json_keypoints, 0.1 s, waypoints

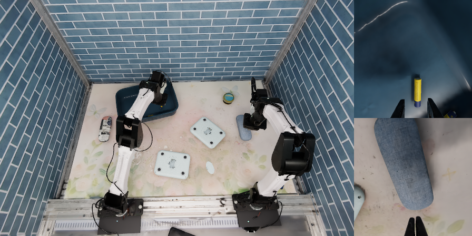R 337 -337 96, 8 -2 -100, -27 -96 0, 0. L 559 124 53, 34 -12 -93, -35 -94 0, 23. Camera -112 43 980, 51 -1 -86, -4 -100 -1
{"right": {"points": [327.1, -334.0, 215.9, 340.0, -327.2, 96.4, 334.6, -346.4, 96.4]}, "left": {"points": [518.0, 138.8, 164.5, 551.7, 103.7, 52.7, 566.8, 144.1, 52.9]}}

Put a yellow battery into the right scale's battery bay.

{"right": {"points": [327.6, -333.6, 215.8, 340.8, -327.2, 96.3, 335.6, -346.5, 96.3]}, "left": {"points": [523.8, 134.1, 133.7, 557.9, 99.7, 21.9, 572.3, 138.9, 22.1]}}
